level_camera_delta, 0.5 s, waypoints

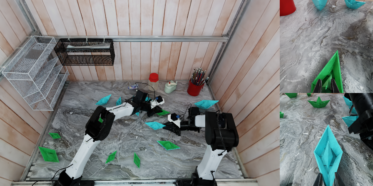R 146 845 456, -93 34 16, 16 -1 99, 19. L 130 856 579, 87 48 9, 11 -1 -99, 10. Camera 901, 0 76 65, 100 1 0

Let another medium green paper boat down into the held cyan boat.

R516479535499501500497 L475410506500501500496
